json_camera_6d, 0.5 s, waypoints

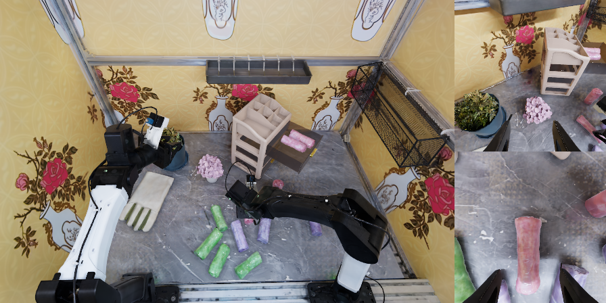R 86 212 893, 0 22 98, 100 -3 1, 61. L -169 -28 737, 52 -36 78, 83 42 -36, 45. Camera 885, 1 -65 -76
{"right": {"position": [0.086, 0.212, 0.893], "rotation": [-0.036, -0.975, 0.219, 0.999, -0.034, 0.013], "gripper": 0.061}, "left": {"position": [-0.169, -0.028, 0.737], "rotation": [0.199, -0.834, -0.515, 0.832, 0.421, -0.361], "gripper": 0.045}}

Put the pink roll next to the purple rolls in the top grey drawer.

{"right": {"position": [0.086, 0.208, 0.889], "rotation": [-0.027, -0.978, 0.205, 1.000, -0.023, 0.019], "gripper": 0.062}, "left": {"position": [-0.169, -0.028, 0.737], "rotation": [0.199, -0.834, -0.515, 0.832, 0.421, -0.360], "gripper": 0.045}}
